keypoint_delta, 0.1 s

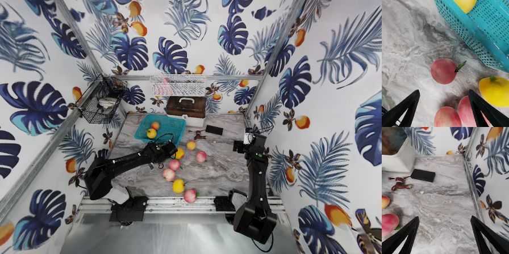R 317 689 424, 5 66 75, 100 0 -8, 93. L -217 785 371, -30 87 40, 81 1 59, 89. Camera 895, 0 78 63, 100 0 0

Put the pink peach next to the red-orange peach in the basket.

R500500500496500500504500500 L493544525516491512506505512
